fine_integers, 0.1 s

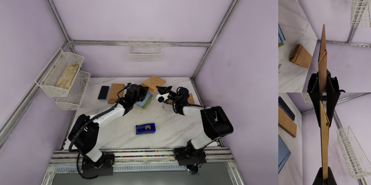R 406 -124 240, 66 75 2, 19 -20 96, 5. L 386 -41 262, 70 -66 -28, 19 -20 96, 6. Camera -115 77 875, 61 -8 -79, -9 -100 3
40639,-12416,24038,9544,17595,19978,515,38586,-4058,26223,17419,7397,5745,608

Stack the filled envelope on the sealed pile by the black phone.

40628,-12456,23788,9605,17704,19986,3446,38565,-4071,26035,17468,7390,5809,0
